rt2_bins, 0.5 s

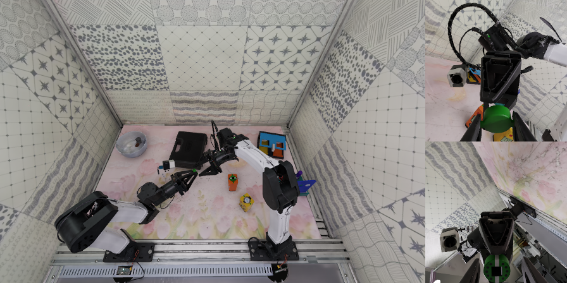R 279 13 205, -36 87 -33, -45 -47 -76, 47. L 259 36 207, 54 -83 16, -71 -35 62, 35. Camera -106 -40 878, 63 -1 -78, -1 -100 1

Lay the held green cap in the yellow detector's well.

0 128 128 128 128 128 128 123 128 128 128 128 128 128 188
